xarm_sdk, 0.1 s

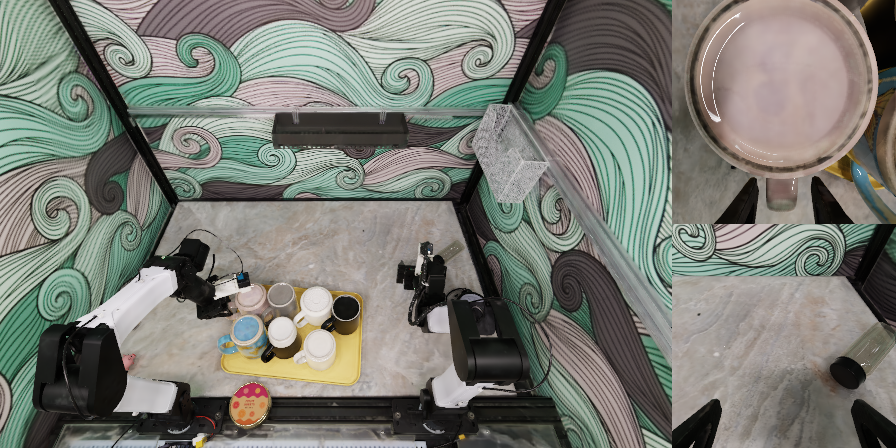R 390 -319 89, 90 -9 -42, -8 -100 4, 94. L 248 231 97, 9 -32 -94, -94 -34 2, 40. Camera -133 -67 898, 65 0 -76, 0 -100 0
right.set_servo_cartesian([389.7, -319.1, 88.9, 174.8, -65.1, 0.0])
right.set_gripper_position(850)
left.set_servo_cartesian([248.5, 231.3, 97.0, 178.8, -19.2, -69.8])
left.set_gripper_position(363)

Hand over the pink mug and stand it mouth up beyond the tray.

right.set_servo_cartesian([389.7, -316.7, 89.0, 177.1, -65.1, -1.6])
right.set_gripper_position(491)
left.set_gripper_position(0)
